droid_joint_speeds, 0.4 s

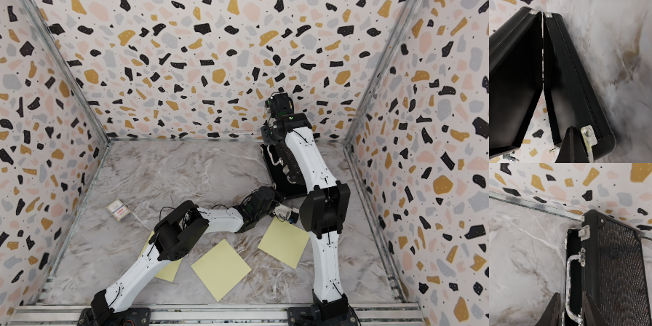R joints 15 129 136 -59 6 -3, 553 -177 231, 62 6 -78, 23 -97 10, 20. L joints -55 147 101 25 -9 85, 422 -226 42, 67 -64 -37, -29 22 -93, 0. Camera -125 -54 887, 64 -2 -77, -1 -100 2

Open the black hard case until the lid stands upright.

[0.21, -0.04, -0.22, 0.22, 0.48, -0.07, 1.00, 0.01, -0.01, 0.00, -0.01, 0.02, 0.01, 1.00]
